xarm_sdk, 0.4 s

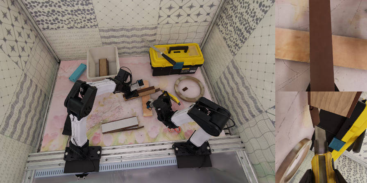R 313 -191 98, 92 -27 -28, 36 32 88, 33. L 355 -5 49, 12 -63 -77, -98 -19 1, 22. Camera -158 9 920, 52 -2 -85, -4 -100 0
right.set_servo_cartesian([312.7, -190.6, 97.7, 107.7, 23.0, 80.5])
right.set_gripper_position(307)
left.set_servo_cartesian([355.2, -5.2, 49.5, 179.4, -39.9, -78.4])
left.set_gripper_position(202)

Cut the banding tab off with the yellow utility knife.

right.set_servo_cartesian([316.6, -187.3, 110.6, 104.2, 19.2, 77.6])
right.set_gripper_position(0)
left.set_gripper_position(0)
